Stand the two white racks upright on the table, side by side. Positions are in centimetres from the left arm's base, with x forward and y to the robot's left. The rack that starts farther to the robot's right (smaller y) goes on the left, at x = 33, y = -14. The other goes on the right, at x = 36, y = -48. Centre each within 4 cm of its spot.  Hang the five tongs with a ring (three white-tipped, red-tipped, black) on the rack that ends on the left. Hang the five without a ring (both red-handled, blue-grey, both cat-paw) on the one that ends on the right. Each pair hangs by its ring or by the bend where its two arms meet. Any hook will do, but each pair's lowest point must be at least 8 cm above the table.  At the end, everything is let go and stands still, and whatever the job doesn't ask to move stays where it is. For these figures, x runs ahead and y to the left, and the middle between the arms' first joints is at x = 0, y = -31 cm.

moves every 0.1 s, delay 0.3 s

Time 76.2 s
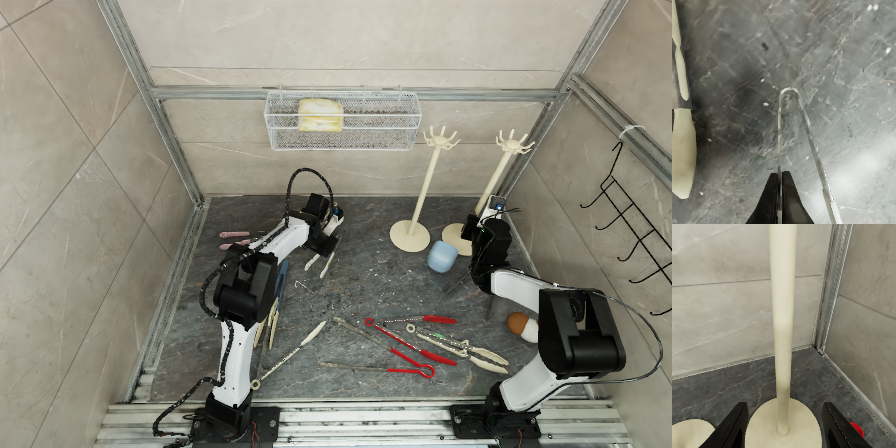C550 R608671405533516593594499467055 L495708399526591533580499440003

L501470503505499498498
L502471504505499498498
L502476505505499498498
L501487504503499499498
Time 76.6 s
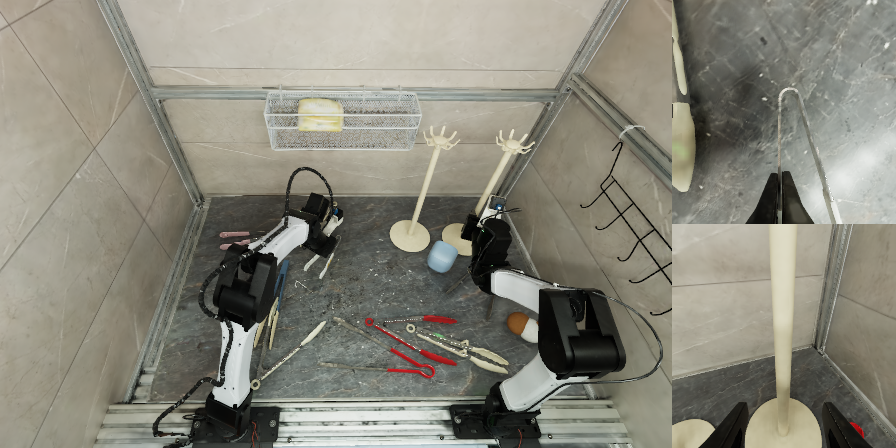C550 R608671405533516593594499467055 L494707398526591532580499440003

hold
L500505500
L500506500
L500505500
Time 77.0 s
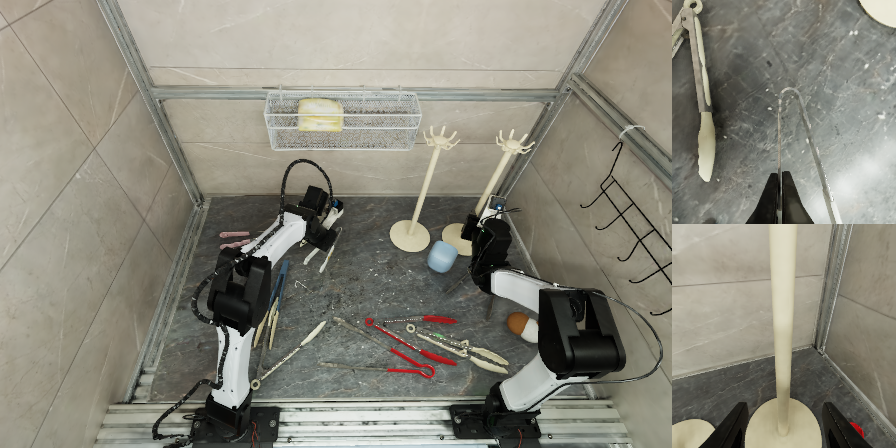C550 R608671405533516593594499467055 L495699399527589537580500440003

L500505500
L500505500
L501505500
L501505500
L500505500
L500505500
R504502512 L500505500
R507504524 L500504500
R509505536 L500503500
R512503539
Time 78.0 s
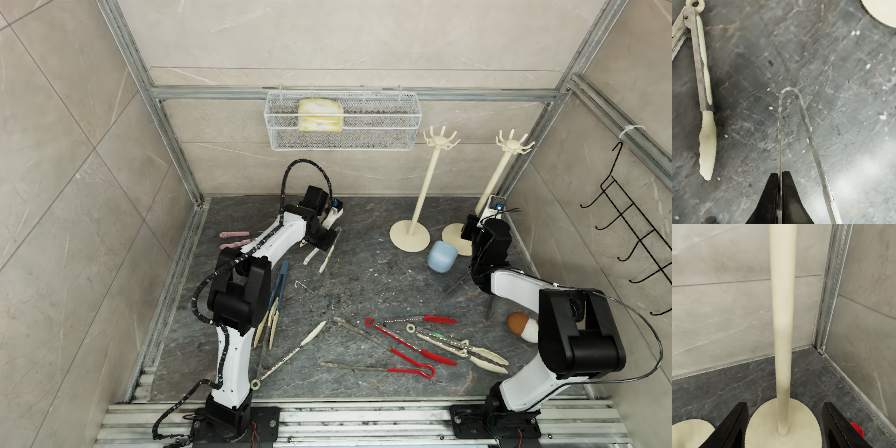C550 R608671405533516593594499467055 L494699399527589537581501441003

R511500534
R510498529
R506498518
R503498510
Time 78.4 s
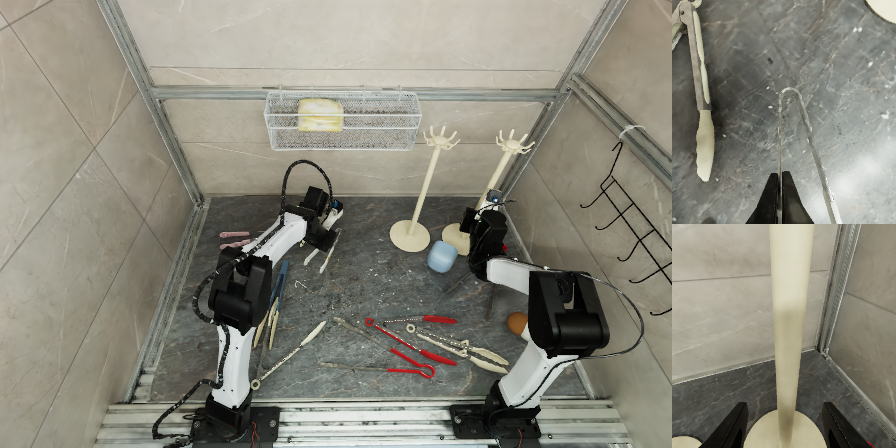C550 R611674415533517593594499467055 L494700399527589537581500441003

R501499505500500500460
R501499504500500500460
R501499504500500500463
R499499503500499500482
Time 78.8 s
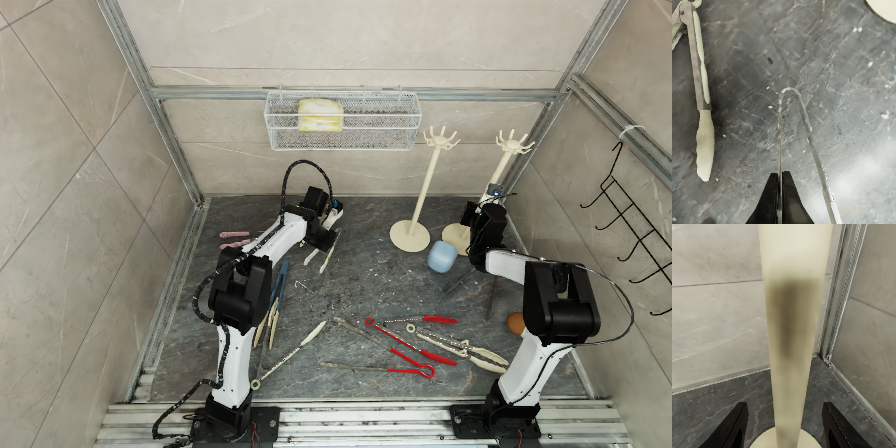C550 R612674420533516593594499467046 L494700399527589537581500441003

R499499502500499500483
R499499502500499500483
R499490502
R499481501
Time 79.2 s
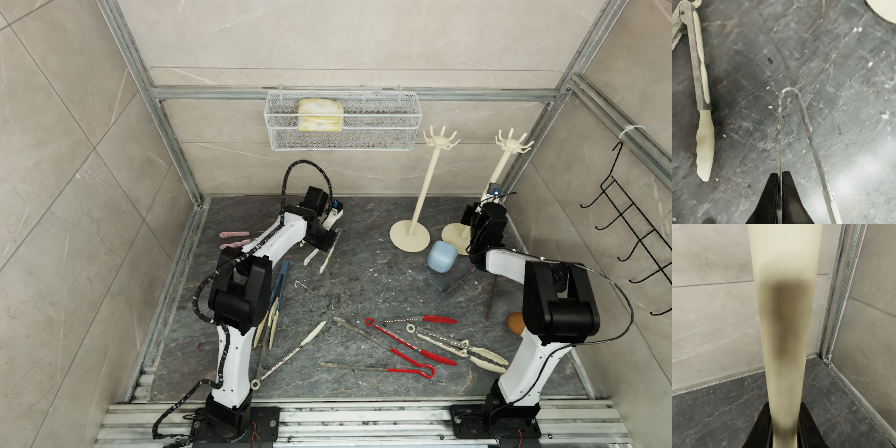C550 R613674420533516593594499467018 L494700399527589537581500441003

R499465500
R500449499
R500436497504500500490
R500424494506500500490
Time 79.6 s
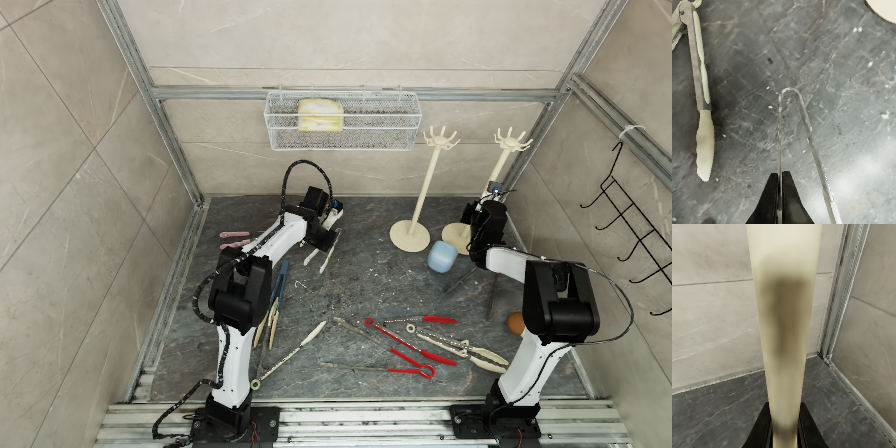C550 R613674421533519593594499467018 L494700399527589537581500441003

R501420494510501499490
R501417495514501499490
R502418496518502499490
R502419496520502498490
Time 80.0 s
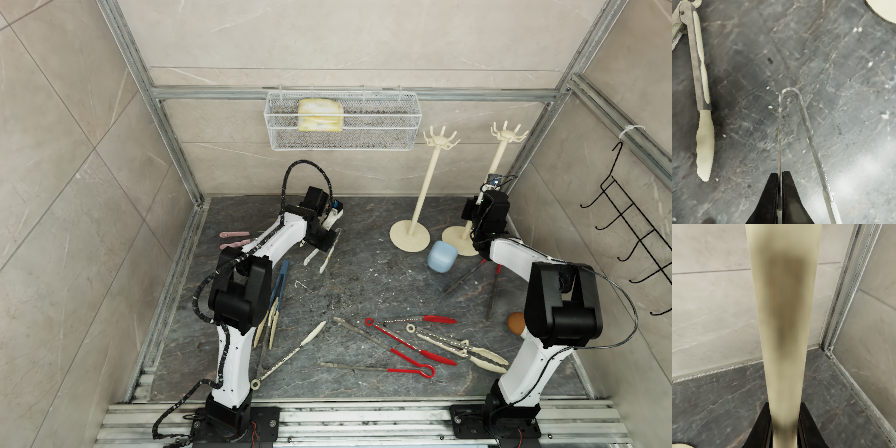C550 R612673422531528591595496469018 L494700399527589537581500441003

R503419497522502498490
R503419497523502498490
R503419497523502498490
R503419497523502498490
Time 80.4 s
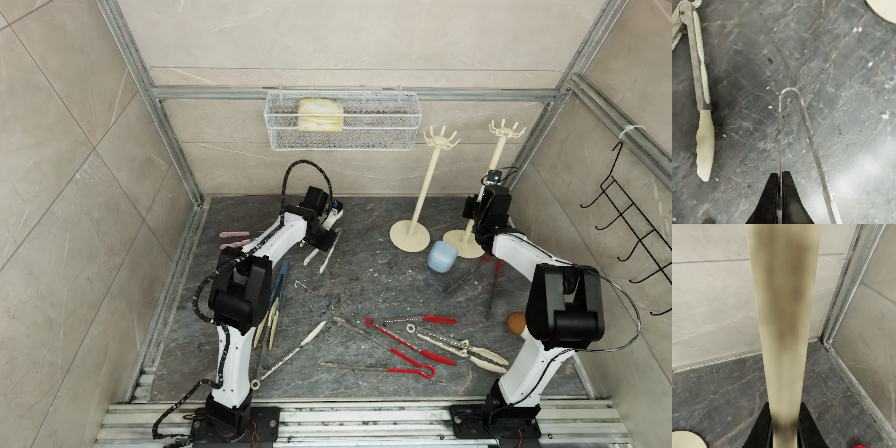C550 R612672421530535589595494470018 L494700399527589537581500441003

R503420498523502498490
R503423500523502498490
R503431501522502499490
R503447502518502499490
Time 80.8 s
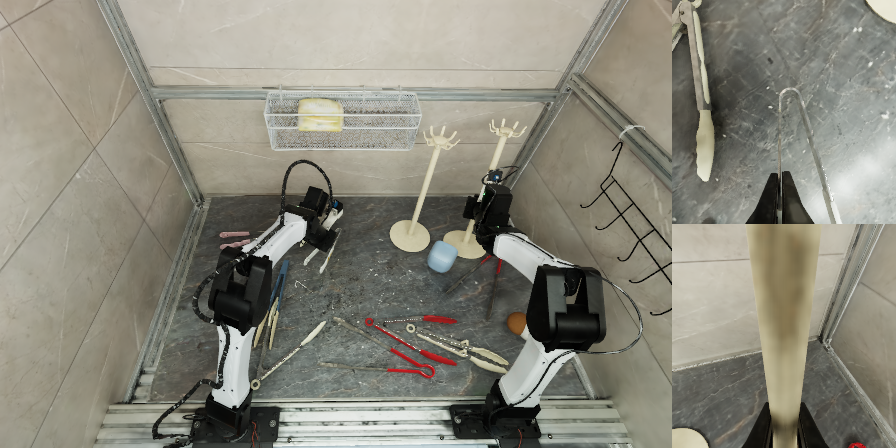C550 R612670421530535589595494470018 L494700399527589537581500441003

R502466503514501500490
R501483505509501500490
R500493504506500500490
R500496504504500500490
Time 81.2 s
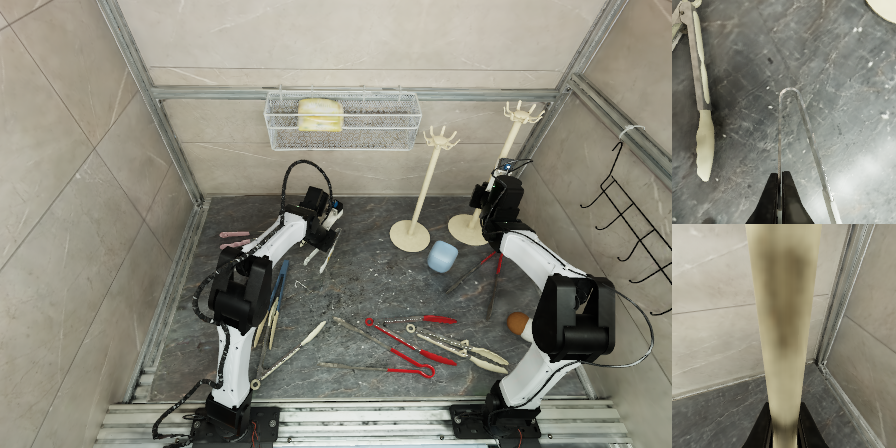C550 R612655420532523592595497468018 L494700399527589537581500441003

R500497504504500500490
R499500503
R499502503
R500505502
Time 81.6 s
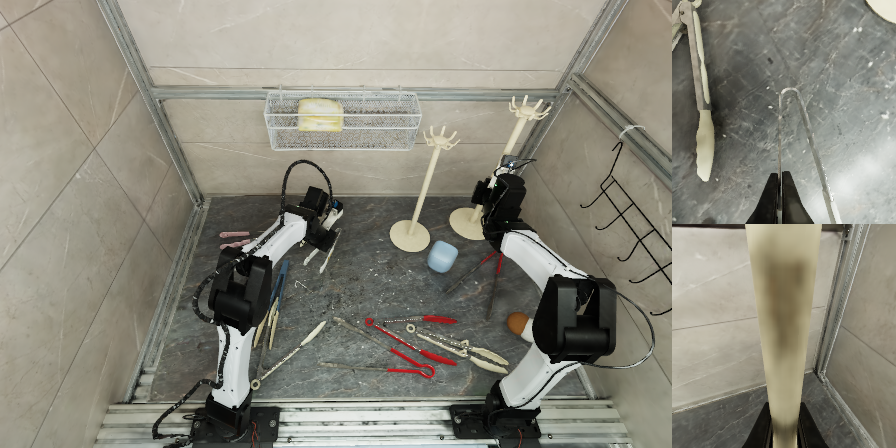C550 R613652420533519593594498467018 L494700399527589537581500441003

R500506502
R500506502
R499506502
R500505502
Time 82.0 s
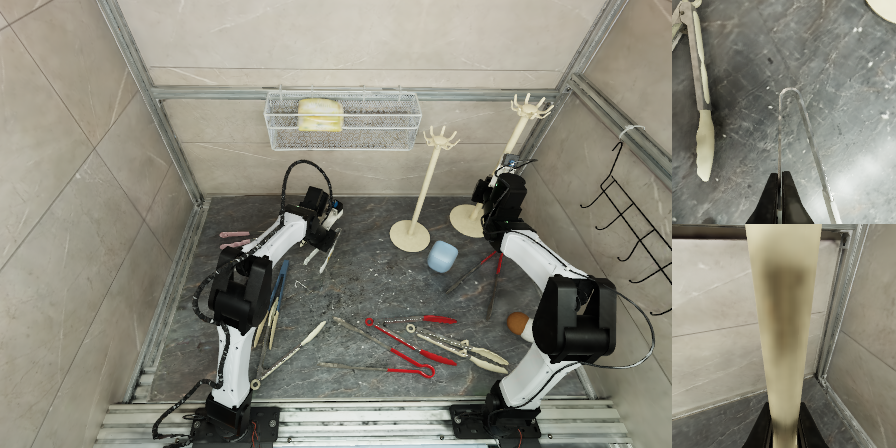C550 R613650421533517593594499467018 L494700399527589537581500441003

R500503501
hold
hold
hold
R492491495501497500490 L491494494501498500498
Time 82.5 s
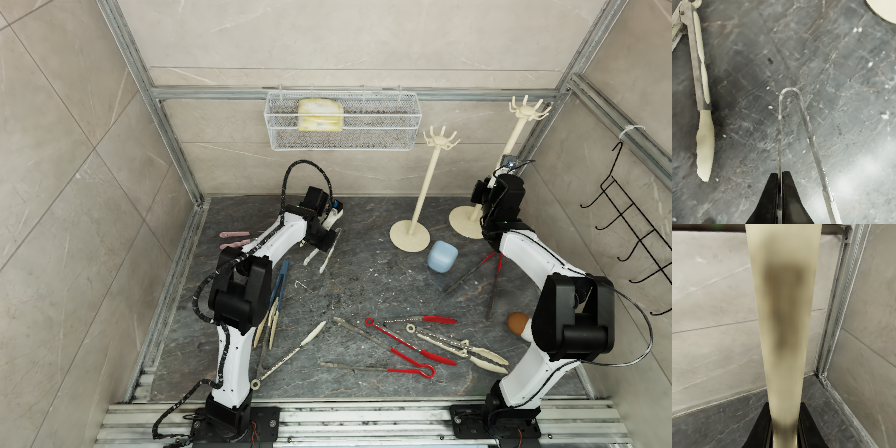C550 R613652421533518593594499467018 L494700399527589537581500441003

R484482491501494499490 L483488487501495499498
R469471481500489498490 L467476473502490499498
R452459472500484496490 L453460466505486498498
R436455461499479496490 L443446462509482497498
R428456457499477496490 L440442460512480496498
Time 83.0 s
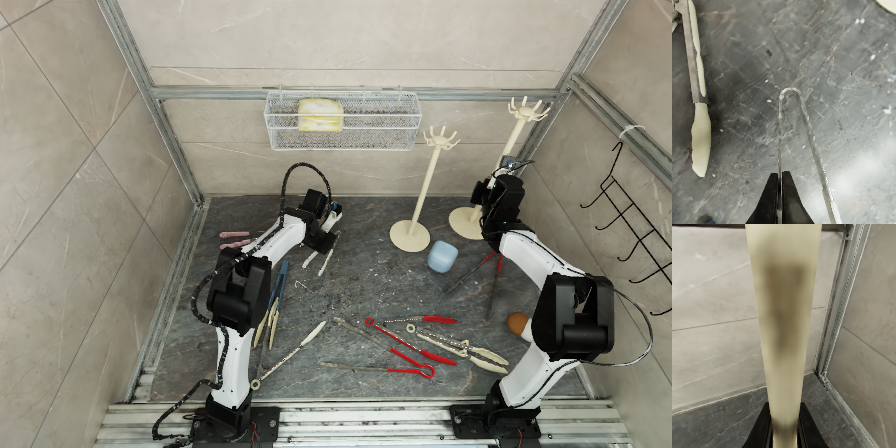C550 R612653421532519593595498468018 L492702396526590535581500442003

R426470457498475497490 L439449456513479496498
R427488459495475496490 L439457452512478497498
R428506463493475496490 L439462450513477497498
R428515465491475496490 L439464450514476496498
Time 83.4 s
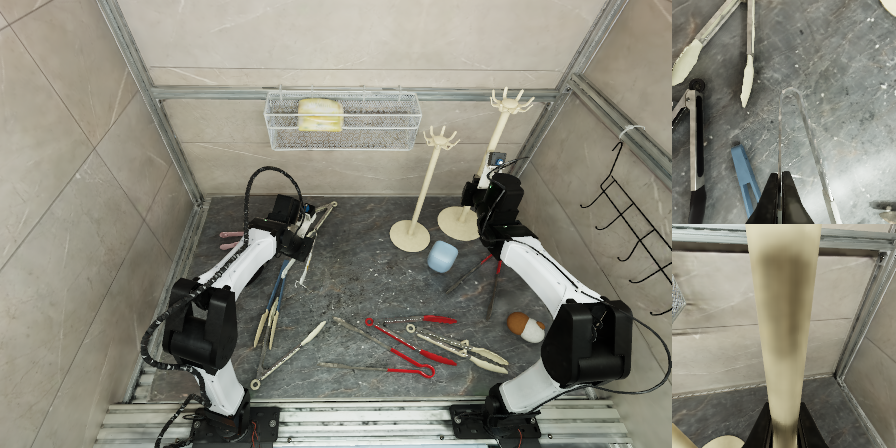C550 R594641411516517597599495485018 L475687383522586546590501456003

R428517467492475496490 L439467446516475496498
R427512467495475497490 L440469445518474497498
R427505467498475499490 L447475447517476498498
R427499468500474501490 L453479451515477498498
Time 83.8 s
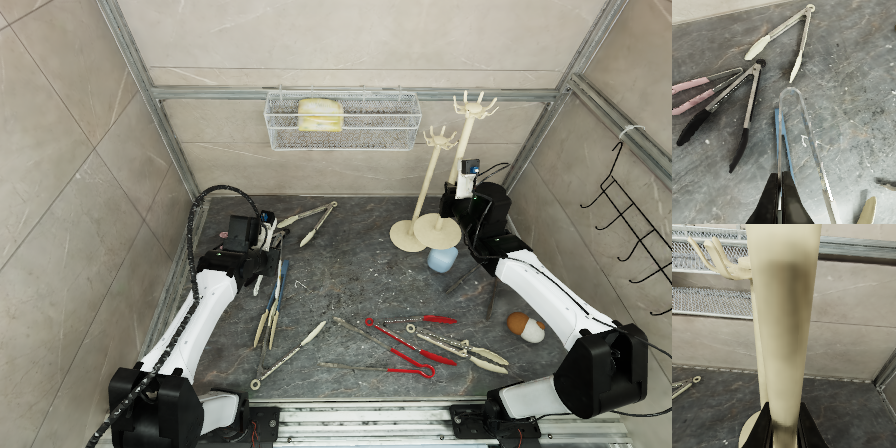C550 R571641401492521597599493509018 L455673367512576564598502479003

R428496469501474502490 L465488463510482499498
R428495470502475503490 L475496472506486499498
R427497470502475503490 L487503485502492499498
R426500472502475504490 L493508492499495499498
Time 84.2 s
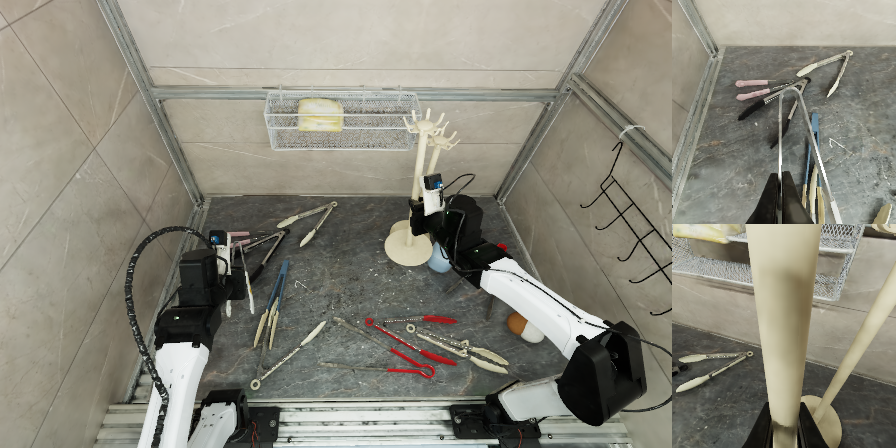C550 R548647393468526591594494534018 L438661350495559580600501505003

R424504473502474504490 L496508496498497499498
R424504473501474504490 L497506497
R425501470502475505490 L497506497
R425494468503475507490 L497506497
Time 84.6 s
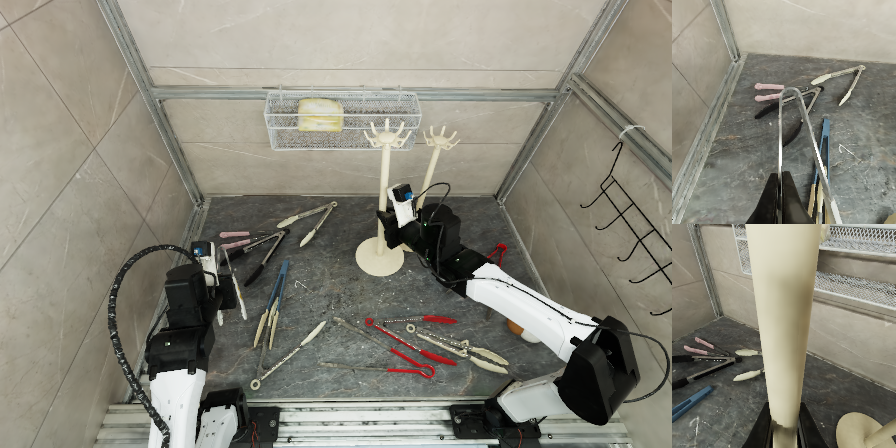C550 R526648383447524581583496556018 L434659345489555583599500513003

R425485467504475509490 L497505497
R425479467505475510490 L498502498
R433482469505477511490
R440489471505479511490
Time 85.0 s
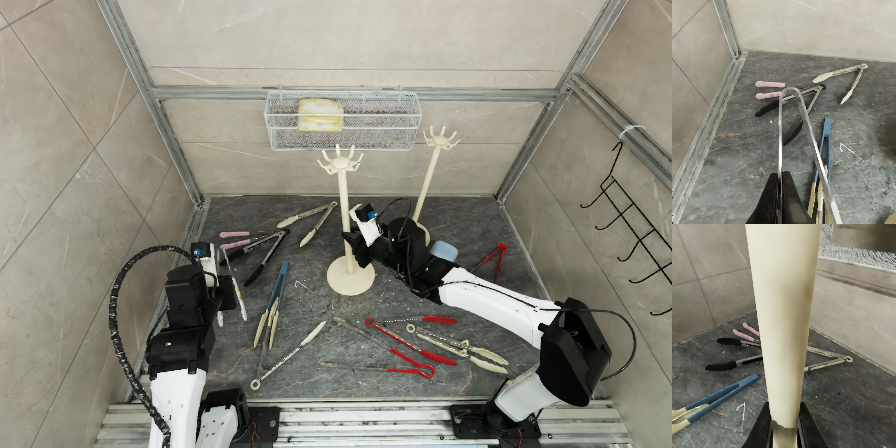C550 R504657374429528565567498574018 L434661345489556582599500514003

R461506480504485509490
R478521489503491507490
R490526495503495506490
R496531496502497504490
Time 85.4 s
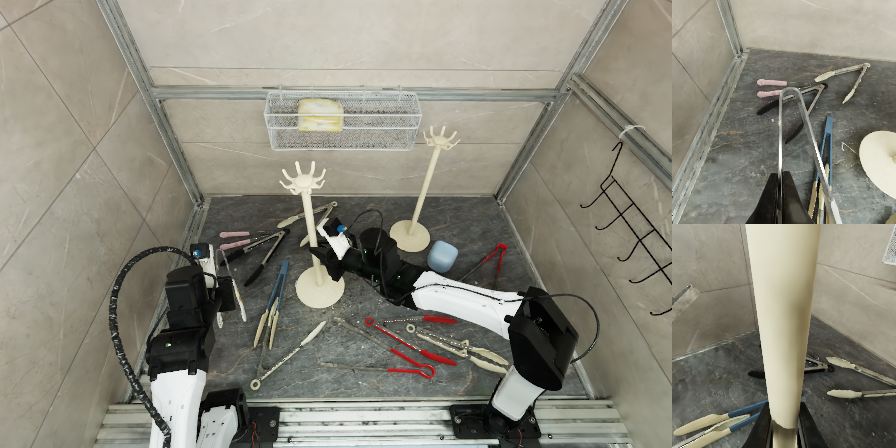C550 R484660365416523549551500586018 L433661344488556582599500515003

R496524497502497503490
R496513497502497504490
R497504497502497504490
R497507497501497503490
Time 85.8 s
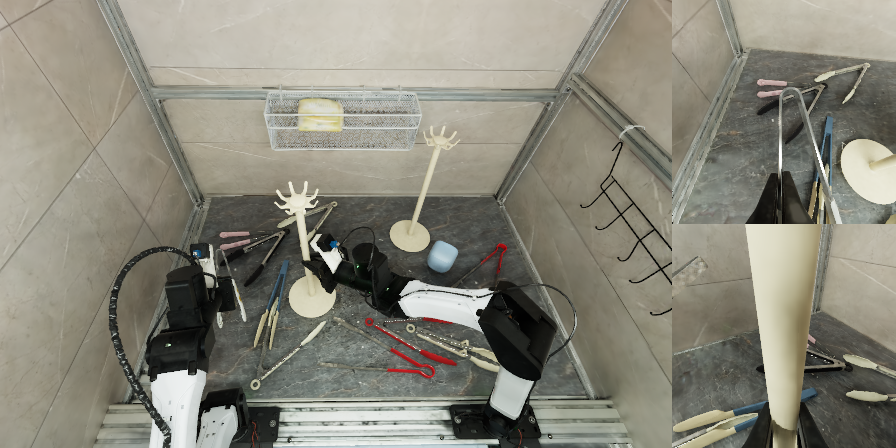C550 R481672363414521546547500588018 L433661344488556582599500515003

R498506496500497502490
R498505496500497501490
R498505496
R498505496499497500490
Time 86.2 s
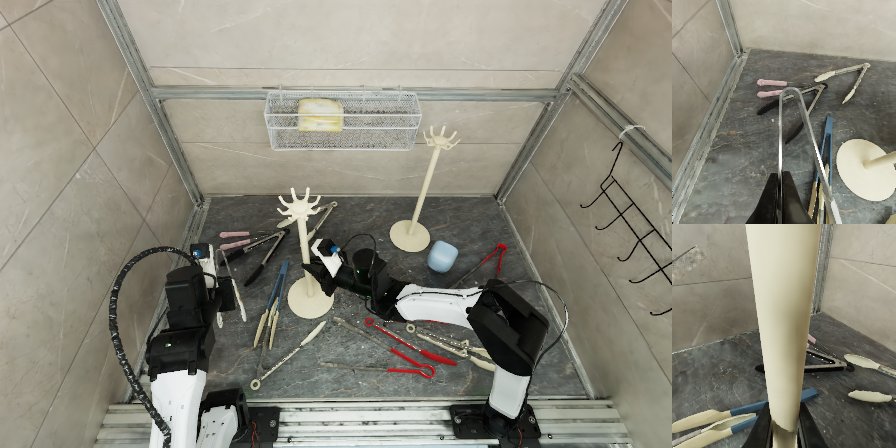C550 R481674363413517546547500588018 L433661344488556582599500515003

R498505496499497500490
R498505496499497500490
R498505496
R499505497
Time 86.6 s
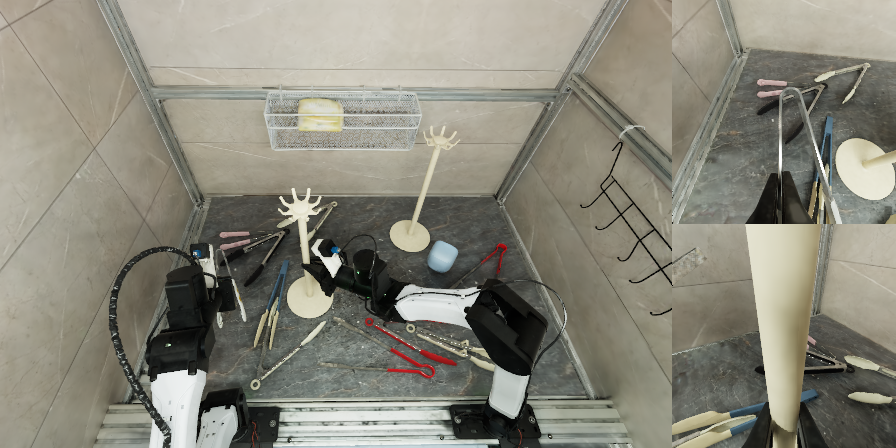C550 R481674363413516546547500588018 L433661344488556582599500515003

R499505498
R500505498
R500505499
R501505500
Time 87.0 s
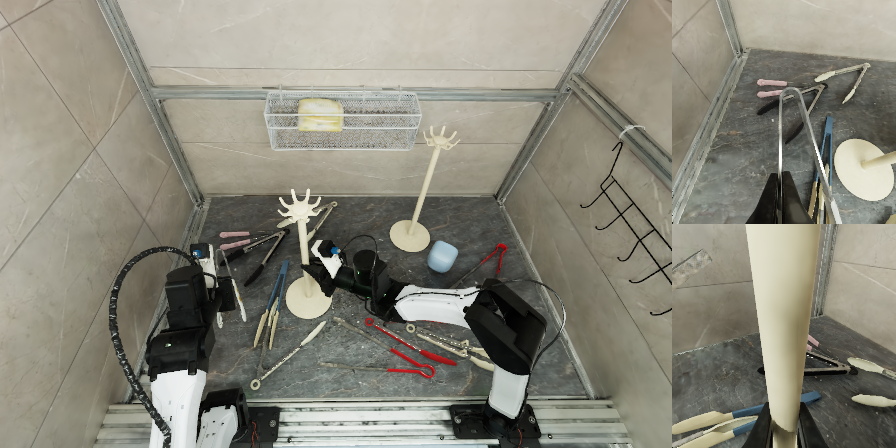C550 R480674363412516545545500589018 L433661344488556582599500515003

R501505500
R501505500
R501505500
R501505500
R501505500
R501505500
R500505500499500499514
R500506500499500498507
R500505500499500498531
R502519499495501494523
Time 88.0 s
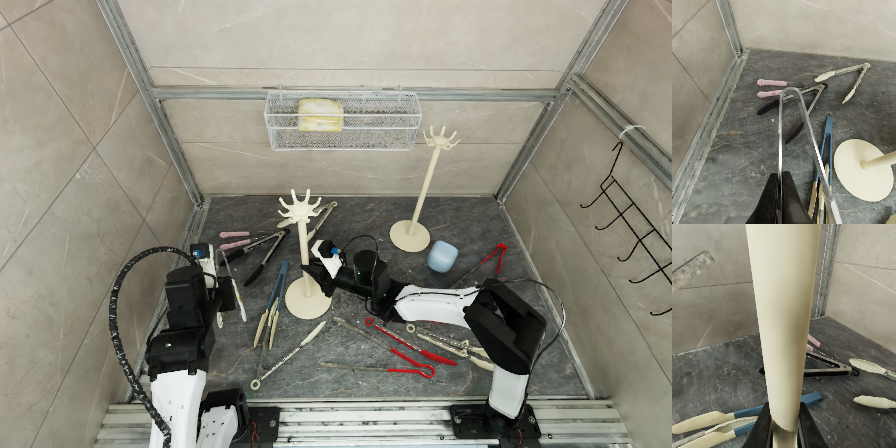C550 R480674362412515544545500589018 L433661344488556582599500515003

R502525499493501491514
R502526499493501491500
R502526499493501491500
R502524499493501492500
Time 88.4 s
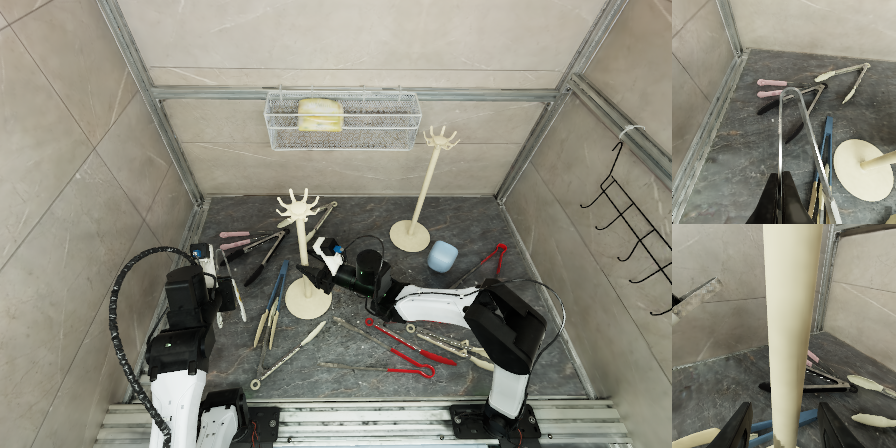C550 R479668363411507544544498590049 L433661344488556582599500515003

R510519495494501493500
R518514491495500494500
R529508485497500496500
R536500482
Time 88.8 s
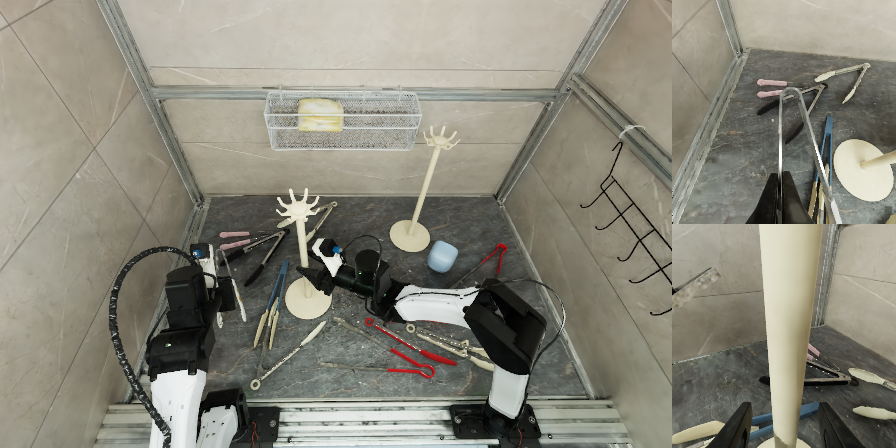C550 R480671362411511544544499590049 L433661344488556582599500515003

R532497485
R525497487
R513500492
R507505494
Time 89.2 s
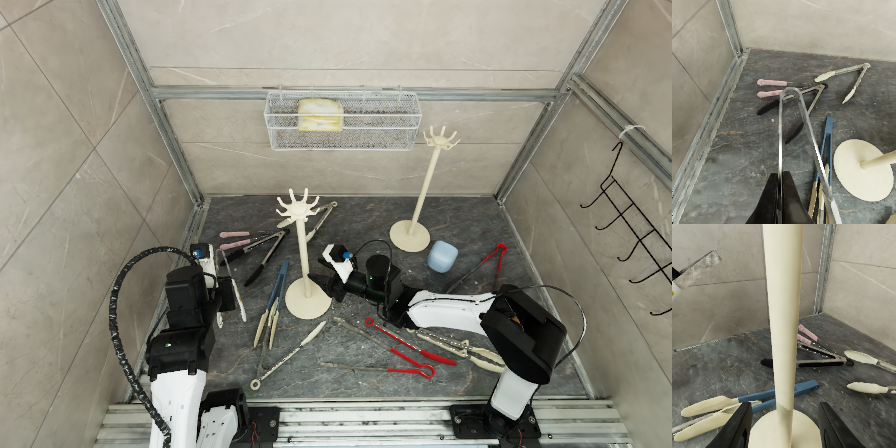C550 R488673359412516545546500589049 L433661344488556582599500515003

R503506496
R503506496
R503506497
R503506497
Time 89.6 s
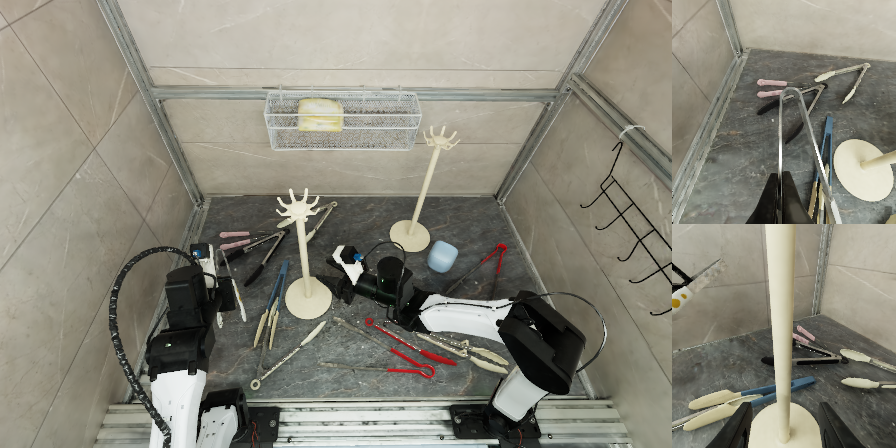C550 R492671357412514545546500589049 L433661344488556582599500515003

R503504497
R502502498
hold
hold
hold
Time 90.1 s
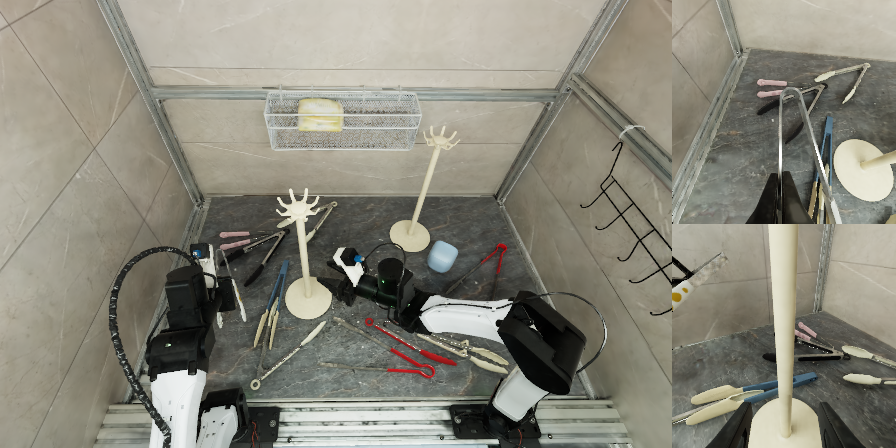C550 R493672356412516544545501589049 L433661344488556582599500515003

hold
R510501508499504499507
R520501516499507499507
R539500531499513499500
R551500541500517500500
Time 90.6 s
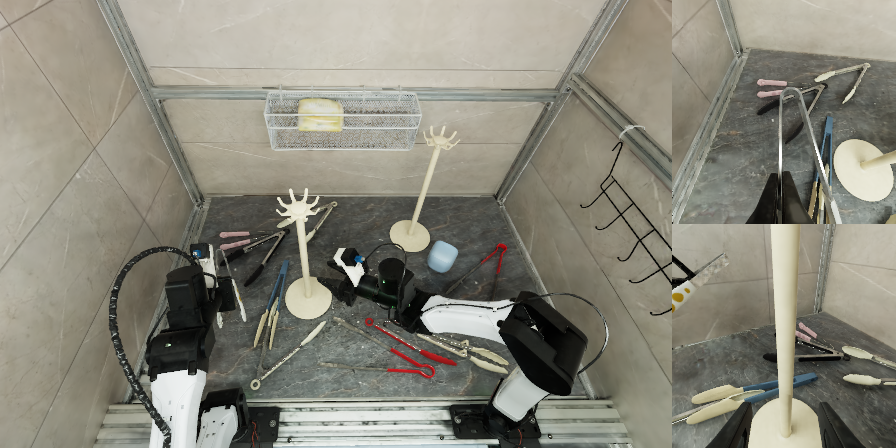C550 R493672356412516544545500589050 L433661344488556582599500515003

R562500547500521500500
R566500549500523500500
R569498550500524500500
R571497550500525500500
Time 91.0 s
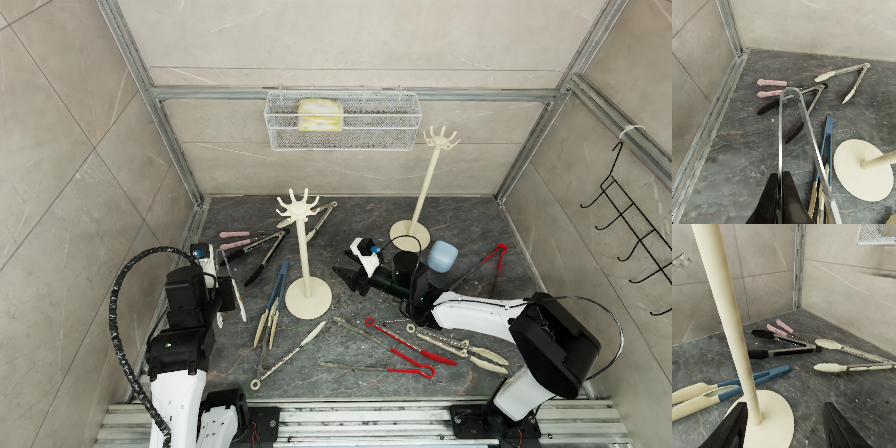C550 R506672366418517555556501583055 L433661344488556582599500515003

R573499548500525500500
R574501546499526500500
R576502545499526500500
R576501545499526500500
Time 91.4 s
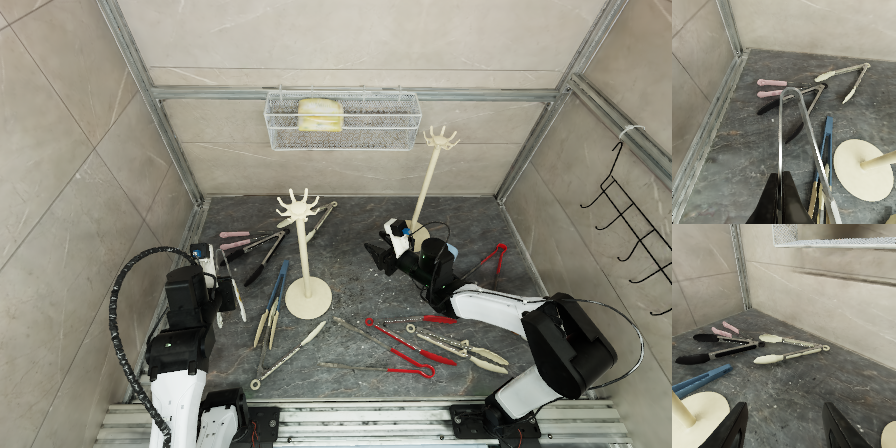C550 R529671383435516574575500566055 L433661344488556582599500515003

R570500542500523501500
R563499540500521501500
R546501531500516501500
R533500524500513501500
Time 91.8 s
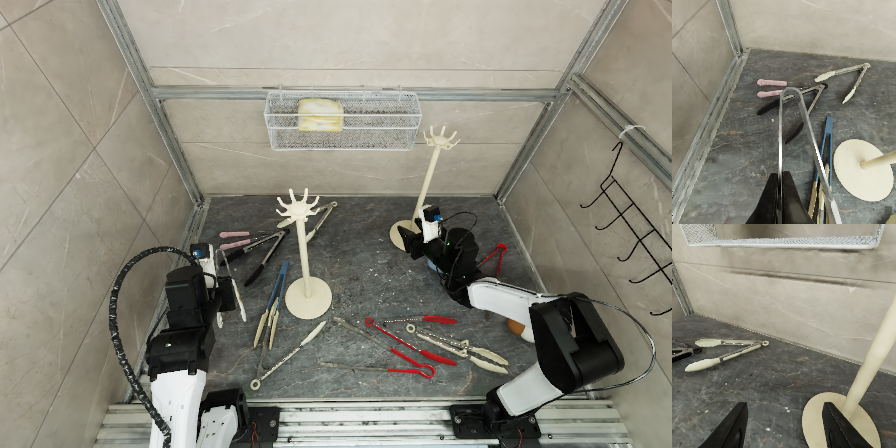C550 R554671396457516589590499544055 L433661344488556582599500515003

R517500516500508501500
R507501512500505502500
R503501510499503502500
R503502509499503502500
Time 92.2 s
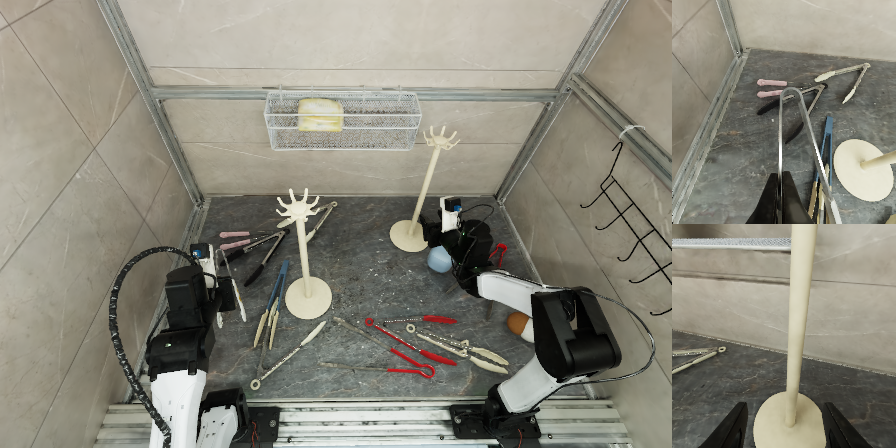C550 R569671404472516595596498529055 L433661344488556582599500515003

R502501509500503502500
R502501508500503502500
R502501507
R501499504
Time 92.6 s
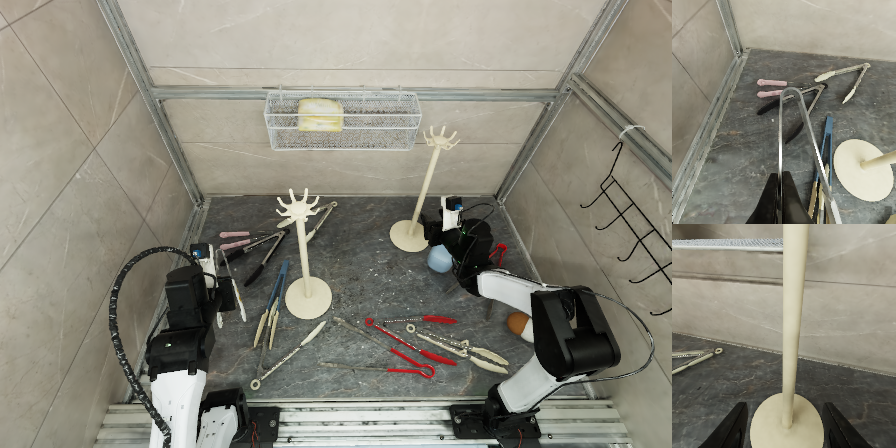C550 R570671405473516595596499528055 L433661344488556582599500515003

R500497502
R500497501
R499498501
R499498500
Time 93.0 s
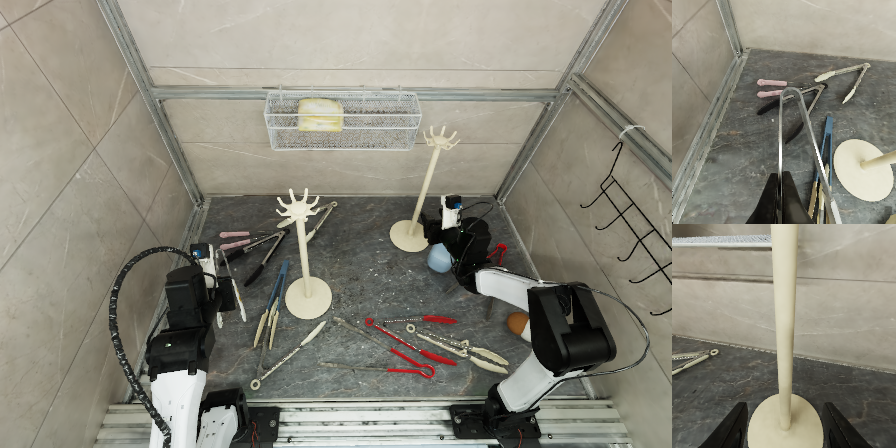C550 R571672406475517595597500525055 L433661344488556582599500515003

hold
hold
hold
hold
